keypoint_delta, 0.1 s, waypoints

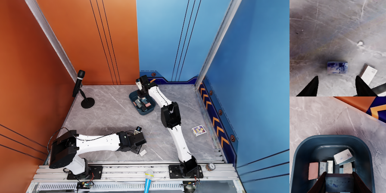R -36 776 684, -31 82 48, 85 0 53, 43. L -71 825 274, 13 94 31, 91 1 -42, 62. Camera 874, 0 76 64, 100 1 0

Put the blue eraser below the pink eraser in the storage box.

R500500500510500506490500494 L501530501505500498497500502
